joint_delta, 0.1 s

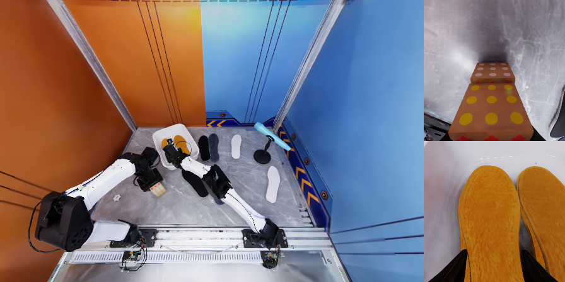R joints 51 164 142 -18 17 16, 484 210 25, 70 39 -60, 46 -89 -3, 59. L joints -14 84 58 -65 1 -54, 224 242 92, -2 -2 -100, 65 -76 0, 55. Camera -61 -64 788, 65 0 -76, 0 -100 -1

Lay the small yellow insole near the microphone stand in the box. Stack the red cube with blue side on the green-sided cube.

R502495495508499498489 L504502488521487509489
